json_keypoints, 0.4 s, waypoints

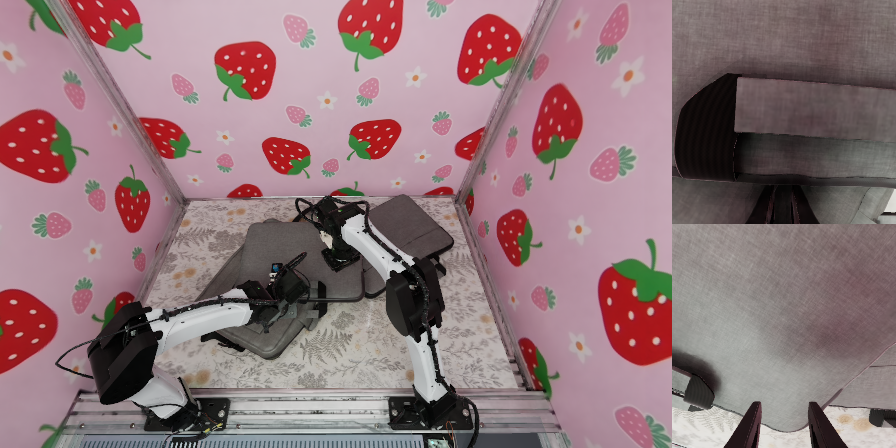R 362 -89 117, 6 4 -100, 52 -85 0, 36. L 265 86 62, 44 4 -90, 6 -100 -1, 12. Camera -92 -88 879, 63 1 -78, 0 -100 -2
{"right": {"points": [354.1, -93.7, 236.9, 347.1, -65.3, 117.2, 376.2, -113.2, 117.3]}, "left": {"points": [212.5, 82.0, 169.7, 266.3, 70.6, 61.9, 264.4, 102.2, 62.3]}}

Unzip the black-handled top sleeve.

{"right": {"points": [322.9, -60.4, 235.5, 322.3, -30.5, 116.0, 348.3, -79.7, 116.6]}, "left": {"points": [217.4, 120.9, 209.5, 265.7, 79.9, 98.2, 264.7, 169.4, 100.9]}}
